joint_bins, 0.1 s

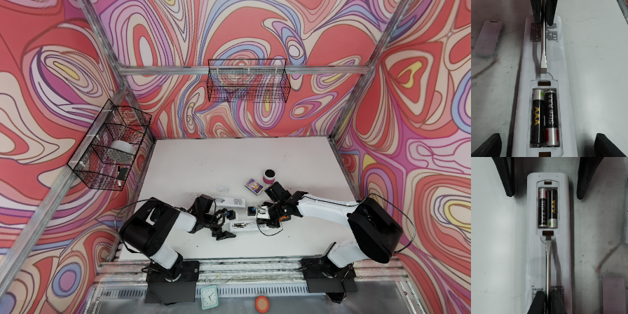R joints 42 86 42 -24 -25 -46, 180 -47 52, -3 55 -83, 100 4 0, 4. L joints -29 91 18 17 46 45, 171 70 16, 0 -82 -58, -100 -2 3, 75. Camera -141 57 891, 64 -1 -77, -2 -100 -1

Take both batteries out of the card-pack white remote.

128 128 128 128 128 128 0 128 128 128 127 127 128 95
